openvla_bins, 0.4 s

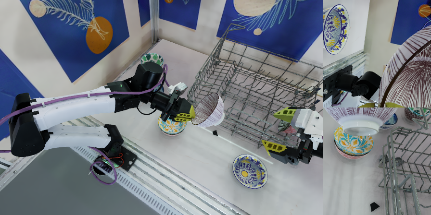R 286 57 454, -66 -25 71, 51 -84 18, 74. L 97 28 561, 90 43 4, 30 -55 -78, 4. Camera 707, -1 -58 -82

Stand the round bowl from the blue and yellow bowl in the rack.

117 131 120 134 121 130 206 128 128 128 128 128 128 0
